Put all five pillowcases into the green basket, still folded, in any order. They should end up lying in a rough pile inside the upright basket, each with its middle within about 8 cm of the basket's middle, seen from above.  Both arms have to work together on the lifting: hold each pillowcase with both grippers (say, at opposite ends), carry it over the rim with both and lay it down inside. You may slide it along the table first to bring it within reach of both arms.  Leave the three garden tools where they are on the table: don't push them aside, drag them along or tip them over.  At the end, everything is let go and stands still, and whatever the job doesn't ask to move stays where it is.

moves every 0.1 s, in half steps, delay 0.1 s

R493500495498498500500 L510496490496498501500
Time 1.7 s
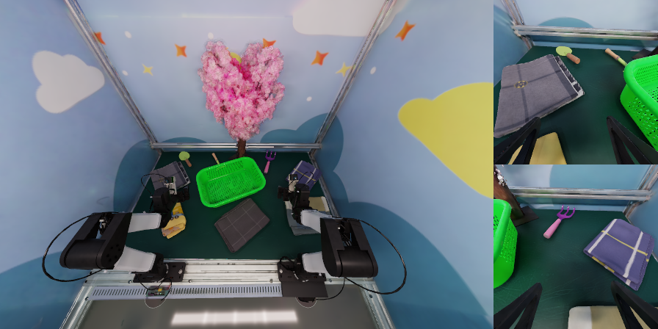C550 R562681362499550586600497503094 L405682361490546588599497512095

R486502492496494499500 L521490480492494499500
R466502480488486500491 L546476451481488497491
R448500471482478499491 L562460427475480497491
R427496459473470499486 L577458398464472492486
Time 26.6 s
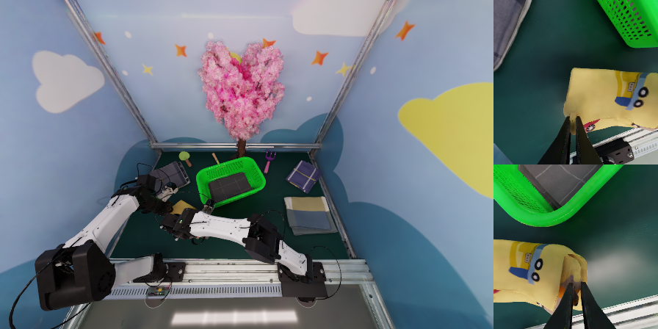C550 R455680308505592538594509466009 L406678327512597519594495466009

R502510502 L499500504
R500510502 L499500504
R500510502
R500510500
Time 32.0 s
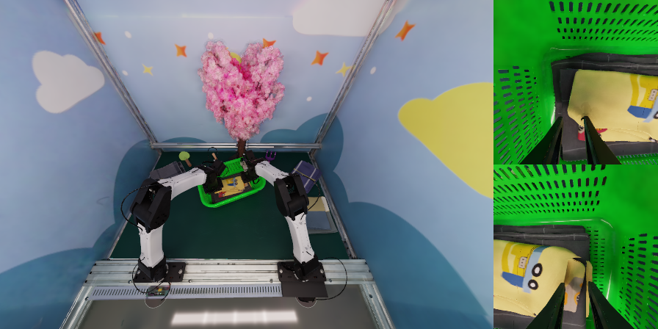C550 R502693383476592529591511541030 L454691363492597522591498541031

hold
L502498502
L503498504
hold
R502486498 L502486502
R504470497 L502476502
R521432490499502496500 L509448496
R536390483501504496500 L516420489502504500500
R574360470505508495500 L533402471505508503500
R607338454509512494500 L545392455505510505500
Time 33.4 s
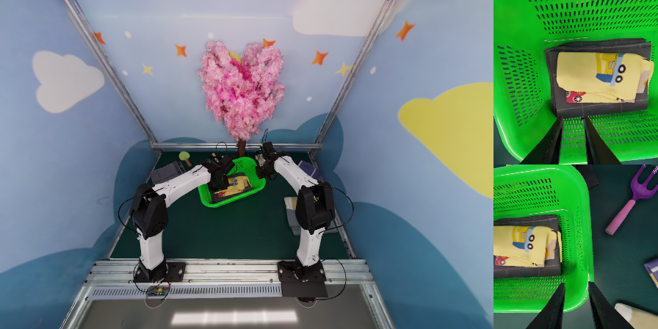C550 R526670373483593533595507532030 L465675355491597524595501533031

R659482413501512486500 L561454432505506505500
R658484418506510487500 L561464434505504505500
R654490422510508486509 L564476437505504503508
R651496427512506488509 L566488439503502504508
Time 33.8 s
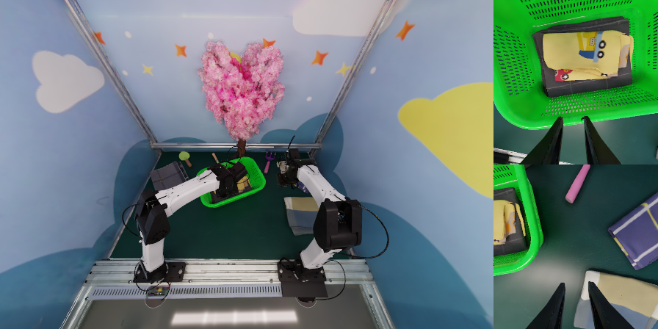C550 R554670359492595531598502521032 L477669344490596527596503526033

R648506434512506488512 L566508441501502504512
R645514438512504490508 L568522441501502506508
R640524441512502490511 L566532441501502504512
R636530444514500489508 L571534442501500504508
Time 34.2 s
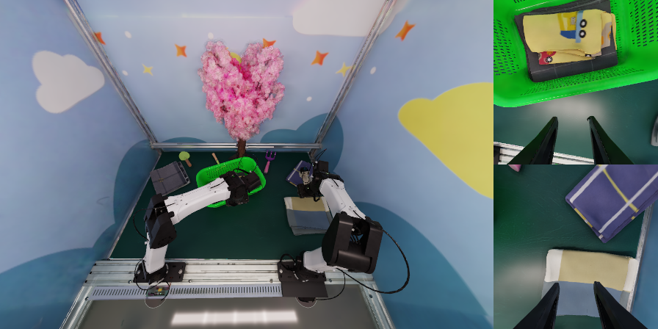C550 R581675346500595532599497510048 L489670334490596528598504522048

R633534449514498489510 L571542446500500502510
R630536453516496489507 L574548450500500500506
R613536465514494489500 L561556454
R596544472513492492500 L556558461
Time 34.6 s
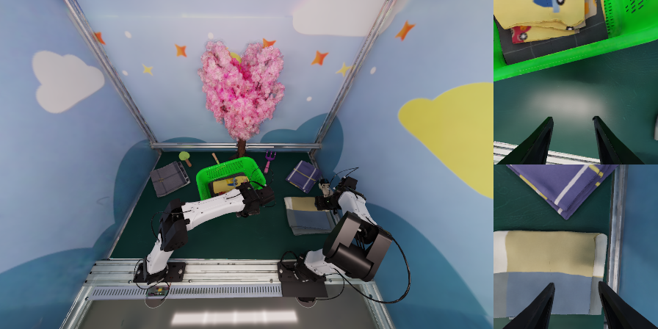C550 R605683334506594533600493502059 L500677325489596527598506518060

R563532486509490494500 L544548475504498497500
R540518497509490494500 L534536486503498495500
R516500509509490494500 L524518496505498495500
R502494512507492497500 L514506499503498495500
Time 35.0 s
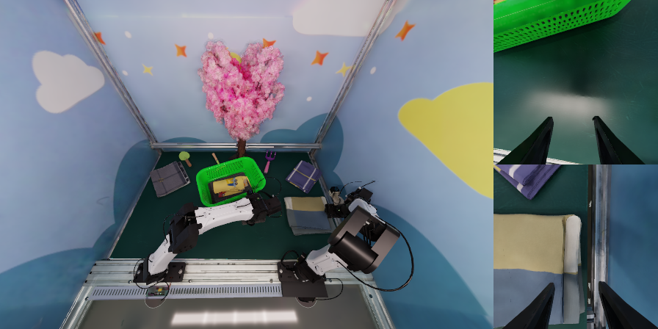C550 R617690329508593535600490502059 L506685320489596527598506518060

R494494509506494499500 L508504501
R493496505504496501500 L506506499
R491496504 L504506499
R491496504 L504506499
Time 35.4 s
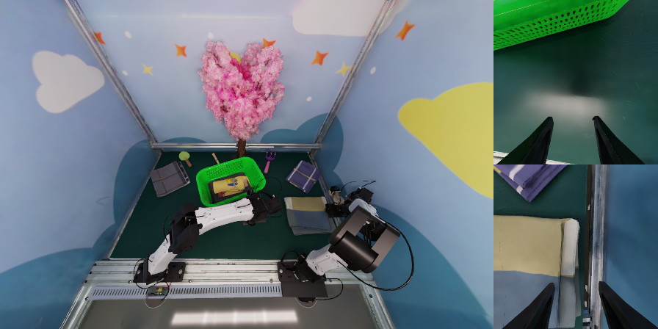C550 R618690330509593537599488504059 L507685321490596527598505519060

R493496503 L504504499
R494496503 L502504498
R496496501 L502504498
R498496500
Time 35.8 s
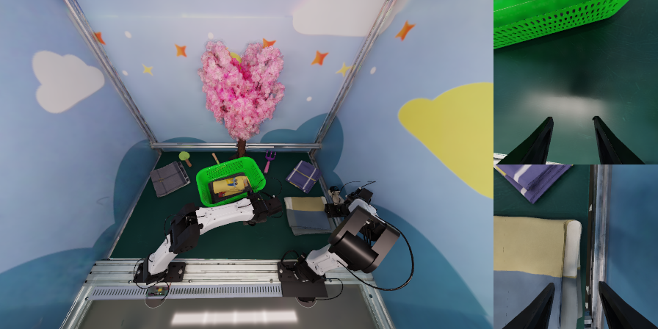C550 R617690330508592537599490505059 L507686321490596527598505519060

R500494500
R502494502
R502494502
R502494500
R502494502
R502494500
hold
